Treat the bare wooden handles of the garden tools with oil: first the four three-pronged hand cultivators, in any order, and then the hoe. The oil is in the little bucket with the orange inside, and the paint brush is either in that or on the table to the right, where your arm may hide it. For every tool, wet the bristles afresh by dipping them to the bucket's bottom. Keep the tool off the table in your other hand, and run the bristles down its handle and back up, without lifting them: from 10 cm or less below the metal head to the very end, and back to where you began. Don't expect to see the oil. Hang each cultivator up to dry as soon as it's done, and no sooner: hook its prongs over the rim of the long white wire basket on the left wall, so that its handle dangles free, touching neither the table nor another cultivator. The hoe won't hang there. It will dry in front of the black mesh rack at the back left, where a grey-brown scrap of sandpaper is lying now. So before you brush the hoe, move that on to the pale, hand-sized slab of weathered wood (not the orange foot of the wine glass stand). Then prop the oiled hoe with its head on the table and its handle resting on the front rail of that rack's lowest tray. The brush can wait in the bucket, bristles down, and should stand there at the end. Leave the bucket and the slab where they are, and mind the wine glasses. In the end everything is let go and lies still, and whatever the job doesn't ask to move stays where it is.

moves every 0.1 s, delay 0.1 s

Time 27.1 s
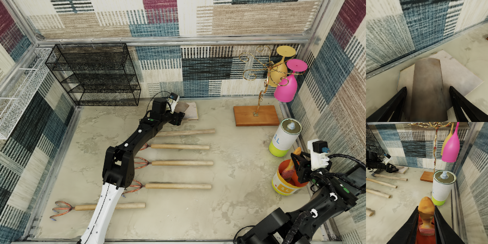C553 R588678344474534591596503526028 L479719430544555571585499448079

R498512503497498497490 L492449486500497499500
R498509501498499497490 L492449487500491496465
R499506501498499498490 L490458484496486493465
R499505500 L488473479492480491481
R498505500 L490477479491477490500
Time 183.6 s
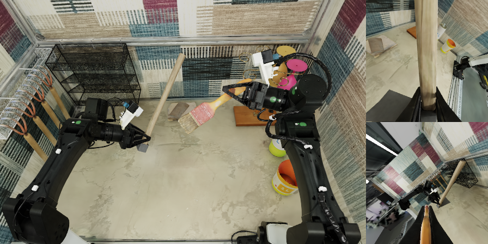C553 R519604356404490526514564575009 L459657353585549520545454424023

R486498508497495508491 L509430480512499477490
R490500508495498507491 L508436484514502482490
R488497509496497509491 L509433481514501480490
R480494510496494512491 L509430474513499477490
R482497513495495511491 L507434474513500480490
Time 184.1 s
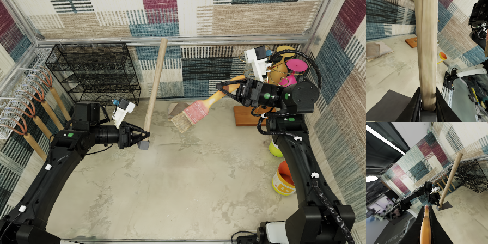C553 R513602355402484514502561579009 L460648350589535528544441433023

R479491515495493515491 L509427473516501480490
R476480512497492518491 L509425474518501480490
R469472511499488522491 L507437476517502484490
R468472510498487523491 L505444479517503488490
R479476509496491520491 L503449484519503492490
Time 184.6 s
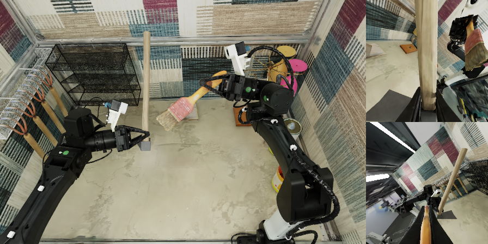C553 R501600359404472497481557580009 L462638345592521533538432437023

R483479507495492518491 L502456485519503494490
R485479507495493516491 L501459484519504495490
R483481510494492515491 L501459484520504496490
R486488513491494512491 L501459484520504496490
R489495515489496508491 L501462485519504496490
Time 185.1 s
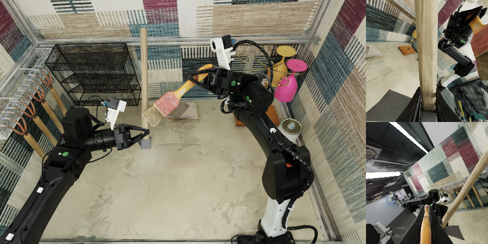C553 R495595359408463484467548581009 L462636345592519533537432437023

R491498515489498506491 L501469490516503497490
R490498515490499505491 L501480496512502498490
R489500515490499503491 L500491502507500499490
R488502517490499502491 L500497505503499500490
R488504518490500501491 L500500505
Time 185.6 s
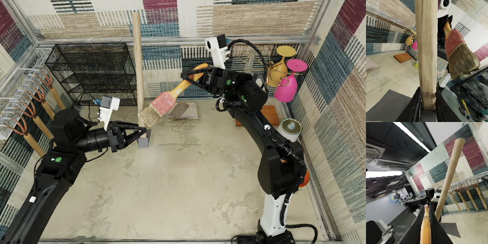C553 R492595359409462481464546581009 L462627340594510532531441426023

R488506518490500500491 L499502504
R489507517489500499491 L499502504
R490506517489500500491 L500502504
R491505517489500500491 L500502504
R492504516488500501491 L499502503
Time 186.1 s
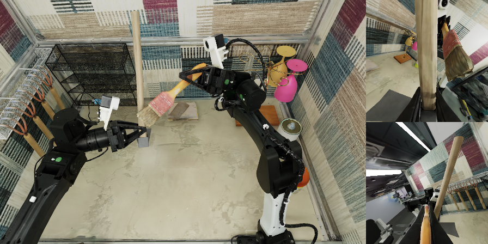C553 R491595360409464480464545582009 L462627341594510532531441426023

R492504516488500501491 L499501502
R492504516488500501491
R493504515489500501491
R495502514490500501491
R498500511493501502491
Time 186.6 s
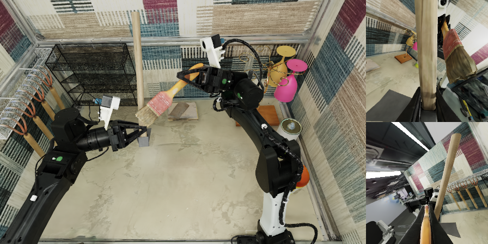C553 R489597362409463482464551578009 L462627341594510533532441426023

R500499506496501502491
R501498501
R501498499
R501498497
R501498497
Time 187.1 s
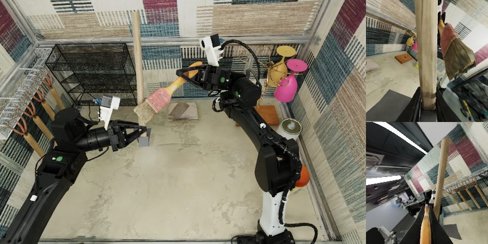C553 R489597364409461485464554576009 L462627342594510533532441426023

R501499497
R501499497
R501499497
R501499497
R501499497
R501499497
R501499497
R500499498
hold
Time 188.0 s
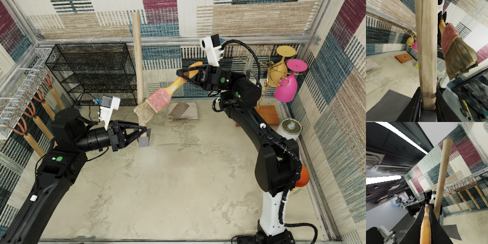C553 R489597364409461485464553577009 L462627341594510533532441426023

hold
R499501501
R498502504500500498491
R495506511499502496491
R493509517498503495491
R491511520498503494491
R491512521498503493491
R492512518498502494491
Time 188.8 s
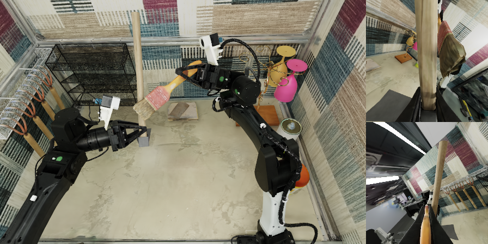C553 R488597367408462488467554578009 L462627341594510533532441426023

R493512515498501494491
R497506515497502498491
R500502517497504502491
R505494525495508508491 L501498499
R511486533493512513491 L501498499
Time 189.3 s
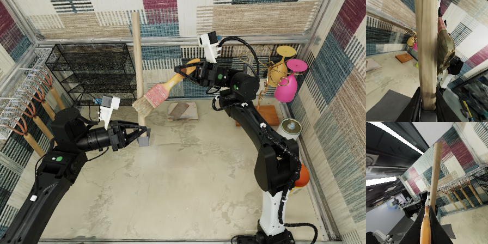C553 R488597369408463490469556577009 L462628342594511533533441427023

R514481538491514518491 L501498499
R516479541489516520491
R517479542489517521491
R517480542489518522491
R515482539489518522491
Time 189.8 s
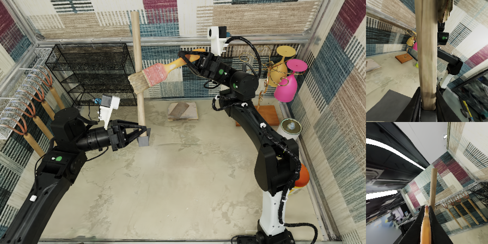C553 R492588379419442509469556577009 L462627342594510533533441426023

R513483537489518522491
R511487534489517521491
R509489531489517521491
R509492528489517520491
R509494527489517520491
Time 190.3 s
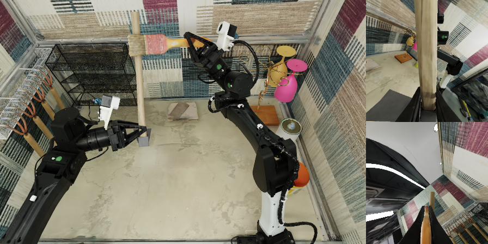C553 R496582387438426528469556577009 L462627341594510533532440426023

R506498524487514519491
R503501522485511518491
R497506519484504515491
R492509516485498512491
R492510514487495507491
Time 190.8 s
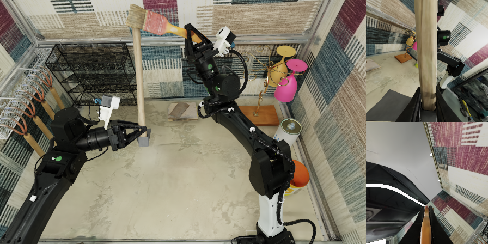C553 R496579392463420548464560571009 L462627341594510533532441426023

R493510513490492504491
R491510508495491499491
R489509502499490495491
R487510498504488488491
R486512494507485483491
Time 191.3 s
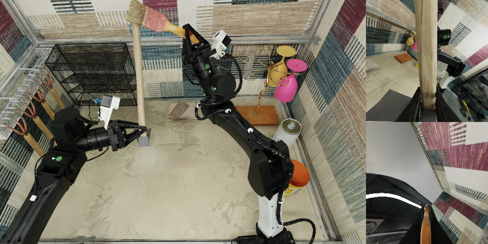C553 R494580394462423551457563564009 L462627341594510533532441426023

R488515492510484479491
R490517490511483476491
R488520485512482475491
R486523482512482474491
R485526479512481474491
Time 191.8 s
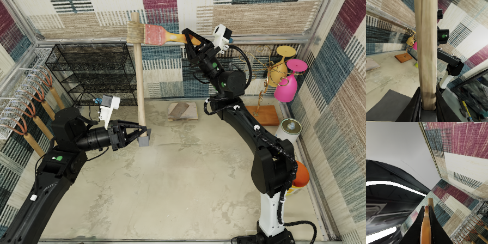C553 R494584391439429535462566565009 L462627342594511533532440427023

R486528477512481474491
R487531476511482474491
R488534477511482474491
R486537476511482474491 L500499498
R486538476510483474491 L500499498
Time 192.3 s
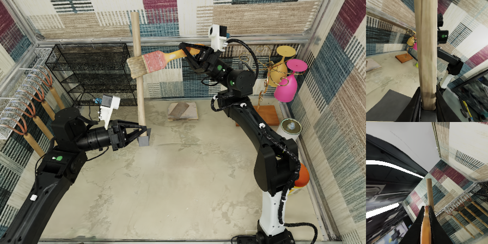C553 R491590383419443515466567566009 L462627342594511533533440427023

R489532484507487480491 L500499498
R490530487507489482491 L500499498
R491528488507490484491
R492527489507491485491 L500499498
R493524493506493487491
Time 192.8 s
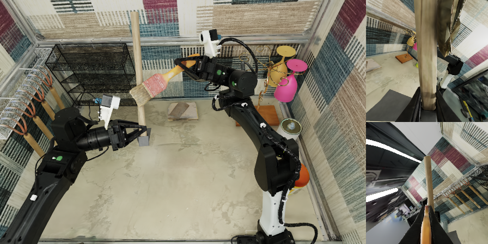C553 R487597374408460497469567567009 L462627342594511533533441426023

R494520494507495490491
R495516494508496493491
R495515494509497494491
R496514494510497495491
R496513496508497495491
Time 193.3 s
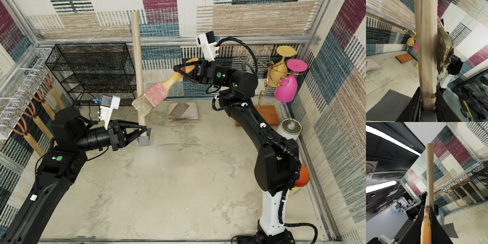C553 R487599371407465491470563572010 L462627342594510533532441426023

R496511496509498496491
R497509496510499498491
R497509498508499498491
R498509499507499498491
R497510501505499497491
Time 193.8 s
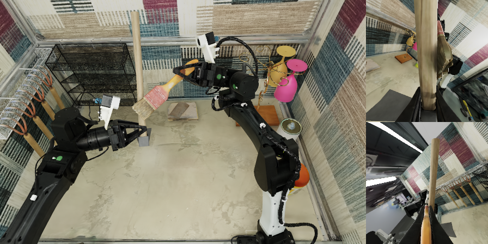C553 R487599369407466489469558576010 L462627342594510533532441426023

R497510502504499497491
R497511503503499497491
R497511503503499497491
R497511504503499497491
R497511505501500497491
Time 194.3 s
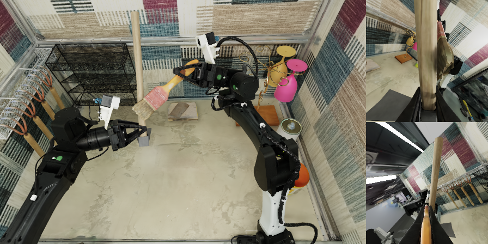C553 R487598368407466487469555578010 L462627342594510533532441426023

R498511505500500497491
R498509504
R498508504 L501500498
R498507504 L501500498
R498506505 L501499498
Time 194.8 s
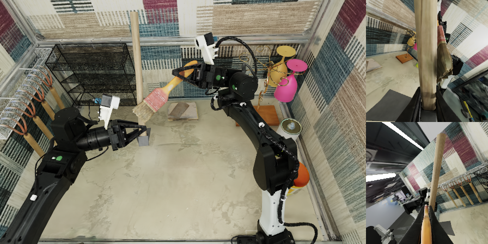C553 R486600368406468485469555578010 L462627342594511534533441427023

R499506504 L501499498
R499505504 L501499498
R499504503 L501499498
R500502502 L502498498
R500502502 L502498497
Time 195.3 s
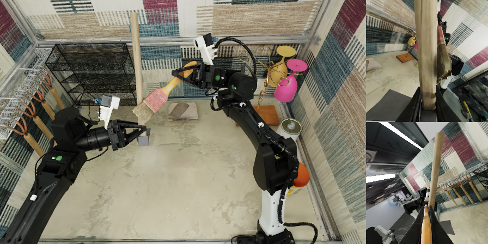C553 R486601368406468486470556577010 L462628342593511534534440427023

L502498497
R500501501 L502498498
L501498497
L501497498
L501497498
L501497498
L501497498
R502498499 L501497498
R504497498500499501491 L501497498
R510489492498498505491 L501497498
R515482487497496509491 L501497498
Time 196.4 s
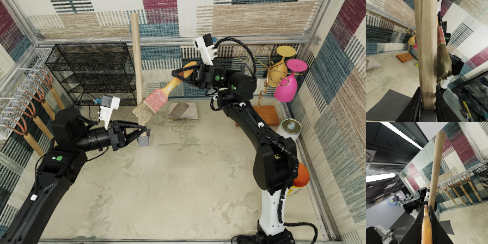C553 R486601368406468485469555577010 L462628342593511534534440427023

R523475484495498513491 L496504499501499502490
R530468483493499515491 L490512502499496505490
R535468484492504512491 L481527506496492509490
R540465480494509509491 L472540509492489513490
R540462477495511508491 L469547510491488515490
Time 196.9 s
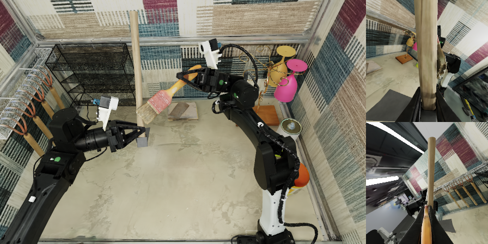C553 R492603368408463491469559575010 L460628340594511533534445423023

R538460475496512506491 L466556513488485516490
R535460475496512505491 L462565519484482518490
R526461477496508506491 L468563521481483515490
R526463477496510505491 L465571522479481516490
R519466479496506506491 L471564520479483514490
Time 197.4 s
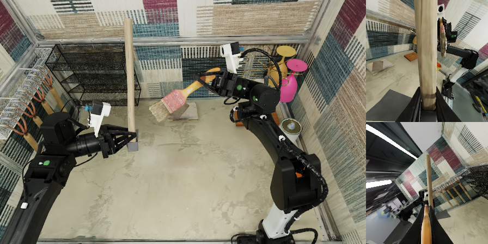C553 R502602366406466505483560578010 L453632340590519538543454422023

R515467481495504507491 L474559519480484512490
R519465479496506506491 L469564519479482514490
R525468478495510505491 L462573520478480516490
R525465476497509505491 L464571519478481515490
R518461475499506507491 L470564515478483512490
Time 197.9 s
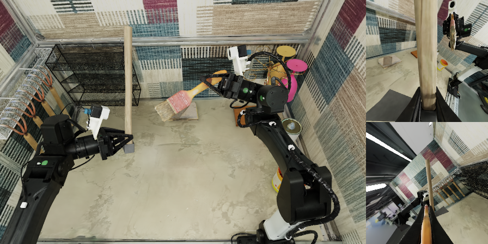C553 R507604365406471517493565575010 L448640343585527545553456427023

R518464476499507506491 L468566513478483514490
R515469481497506506491 L470561513479484512490
R522470479496510505491 L462571514477481515490
R517467477498508506491 L467566511477483513490
R522468476498511505491 L462573511476482515490
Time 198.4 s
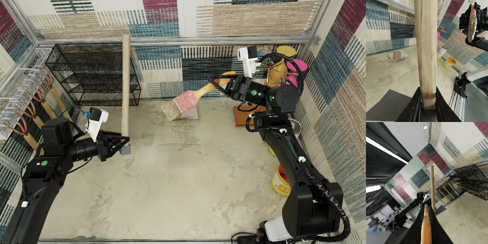C553 R512604364407474524501567575010 L443645345579534551561459432023

R517467479499508506491 L467567509477484513490
R522471480497511505491 L461574510476482515490
R516471482497509506491 L466568507477484513490
R513471482498507506491 L469563505478485511490
R516470480498509505491 L465567505477484513490
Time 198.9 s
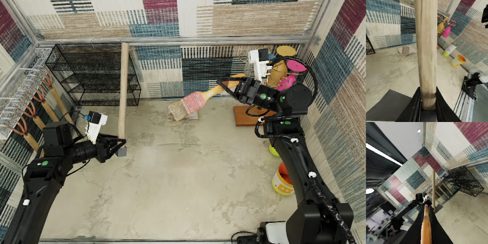C553 R517603362408478533510568573010 L439652347573541555569463438023

R523472479498513504491 L458575506476481516490
R521470478499512504491 L460571505476482515490
R513468477500508506491 L466565502477484512490
R514472479499509505491 L463567501477484513490
R513474484498508505491 L466562499478485512490
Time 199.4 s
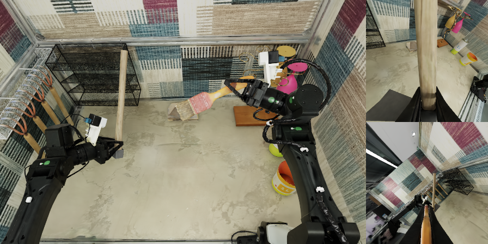C553 R522604361411482541518569570010 L434659349565548559575466444023

R519476481499512503491 L458571500477483515490
R513473479501509504491 L463565499478485513490
R518475478500512502491 L458571499478483515490
R513474479501509503491 L463563497479484513490
R518478480500512501491 L458568498479483515490
